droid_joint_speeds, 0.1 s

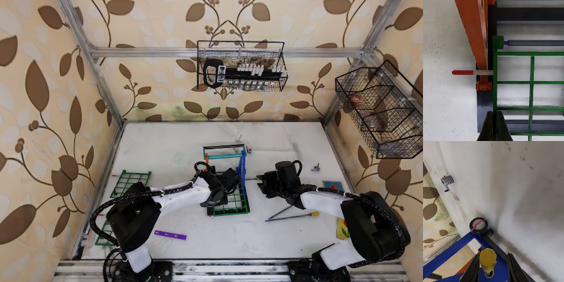R joints 21 87 34 9 -10 99, 337 -142 61, 60 42 -68, -72 -9 -69, 30. L joints -53 99 66 -47 -16 -55, 248 61 74, 32 2 -95, 8 -100 1, 4. Camera -130 63 898, 63 0 -77, 0 -100 0

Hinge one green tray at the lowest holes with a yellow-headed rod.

[-0.15, -0.05, -0.03, 0.01, -0.07, -0.03, 0.68, -0.01, 0.00, 0.00, 0.00, 0.00, -0.01, 1.00]
